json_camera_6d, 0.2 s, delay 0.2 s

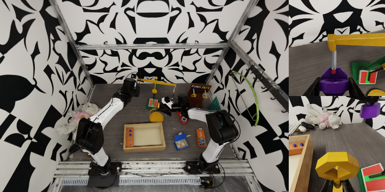R 102 90 883, -96 6 28, 13 -78 61, 12. L -65 -57 883, 20 -31 93, 97 18 -15, 40. Camera 903, 0 -62 -78
{"right": {"position": [0.102, 0.090, 0.883], "rotation": [-0.255, -0.626, -0.737, 0.132, -0.778, 0.614], "gripper": 0.012}, "left": {"position": [-0.065, -0.057, 0.883], "rotation": [0.124, -0.934, -0.336, 0.973, 0.181, -0.146], "gripper": 0.040}}

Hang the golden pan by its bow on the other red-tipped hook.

{"right": {"position": [0.102, 0.090, 0.883], "rotation": [-0.255, -0.626, -0.737, 0.131, -0.777, 0.615], "gripper": 0.002}, "left": {"position": [-0.061, -0.069, 0.896], "rotation": [0.129, -0.935, -0.330, 0.971, 0.186, -0.149], "gripper": 0.029}}
